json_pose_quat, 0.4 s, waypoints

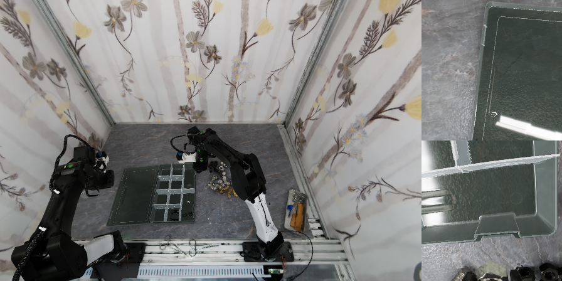R 348 -14 91, -3 19 -98, 99 -11 -5, 25. L 238 365 162, 32 5 -95, 16 -99 0, 20. Camera -130 -74 887, 64 0 -77, -1 -100 0
{"right": {"position": [0.348, -0.014, 0.091], "rotation": [0.081, -0.742, -0.664, -0.051], "gripper": 0.025}, "left": {"position": [0.238, 0.365, 0.162], "rotation": [0.013, -0.983, -0.079, -0.164], "gripper": 0.020}}

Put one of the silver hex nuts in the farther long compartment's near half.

{"right": {"position": [0.302, 0.036, 0.097], "rotation": [0.093, -0.687, -0.716, -0.085], "gripper": 0.000}, "left": {"rotation": [0.011, -0.983, -0.078, -0.165]}}
